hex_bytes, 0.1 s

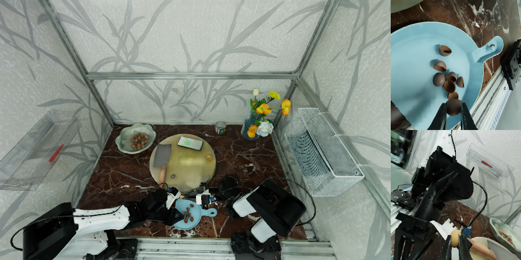R -57 706 261, -100 -4 -8, -5 -49 87, 11. L -87 840 219, 71 70 7, 66 -63 -42, 17. Camera 888, -2 75 67, 100 2 0

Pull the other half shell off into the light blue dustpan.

800800800800800800FFF8027FE7FC8007FF808F61
